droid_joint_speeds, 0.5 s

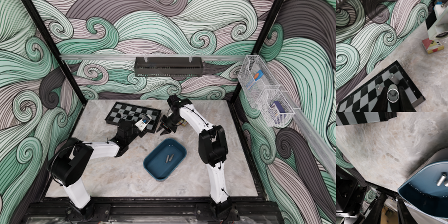R joints 24 123 110 -67 -38 47, 366 -25 155, -13 62 -78, -38 -76 -53, 24. L joints -29 103 47 42 -1 30, 436 57 166, 85 -47 -23, -52 -70 -49, 15. Camera -131 -64 909, 65 -1 -76, 0 -100 1

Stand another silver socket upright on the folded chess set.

[0.34, -0.31, -0.57, 0.25, 0.73, 0.22, 0.74, 0.24, 0.23, 0.65, -0.89, 0.08, -0.38, 1.00]
